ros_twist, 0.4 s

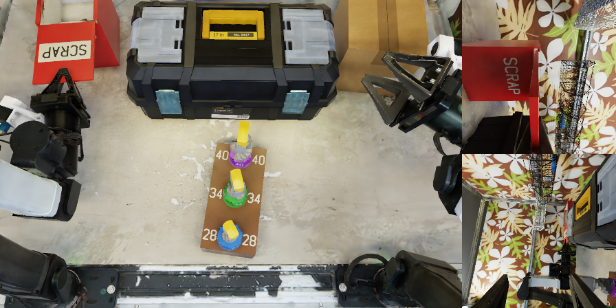R 291 -218 294, 56 82 10, 11 5 -99, 60. L 376 307 153, 99 11 1, -1 1 100, 5. Camera 4 9 721, 35 -2 -94, -1 -100 2

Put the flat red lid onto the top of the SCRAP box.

right_twist: {linear: {x: 0.000, y: 0.000, z: 0.000}, angular: {x: 0.00, y: 0.00, z: 0.00}}
right_gripper: {position: 0.060}
left_twist: {linear: {x: 0.017, y: 0.002, z: -0.001}, angular: {x: 0.00, y: 0.00, z: 0.00}}
left_gripper: {position: 0.000}
